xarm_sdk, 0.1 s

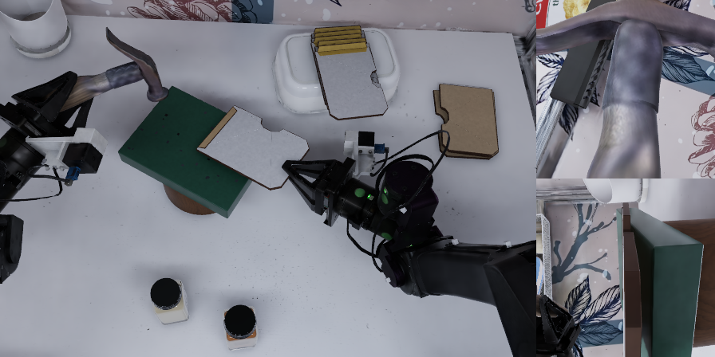R 356 -56 144, 53 84 -14, -10 -10 -99, 5. L 401 238 266, 83 -54 13, -7 -35 -93, 31. Camera -12 4 833, 45 -3 -89, 1 -100 4
right.set_servo_cartesian([355.8, -55.9, 144.4, -98.0, 1.5, -32.3])
right.set_gripper_position(49)
left.set_servo_cartesian([400.6, 237.8, 265.8, -81.8, -19.3, -125.5])
left.set_gripper_position(304)

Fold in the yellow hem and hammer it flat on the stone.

right.set_servo_cartesian([366.0, -93.6, 177.5, -94.2, -6.7, -35.9])
right.set_gripper_position(0)
left.set_servo_cartesian([418.2, 229.2, 256.3, -94.1, -33.2, -112.0])
left.set_gripper_position(5)
